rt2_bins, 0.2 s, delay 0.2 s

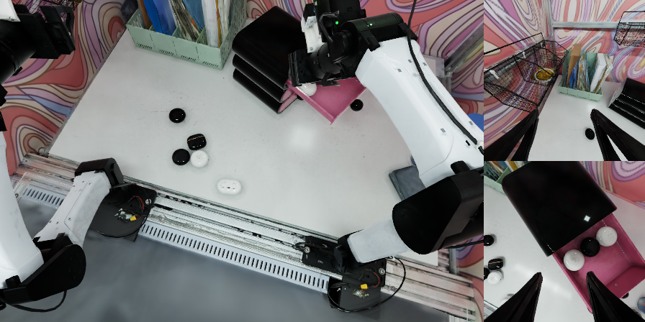R 353 -94 223, 48 23 -85, 45 -89 1, 60. L 198 362 387, 93 23 -27, 24 -97 0, 72. Camera -96 -66 696, 38 10 -92, 28 -96 0

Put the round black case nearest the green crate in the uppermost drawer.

0 121 147 121 129 126 133 96 128 128 128 128 128 128 63
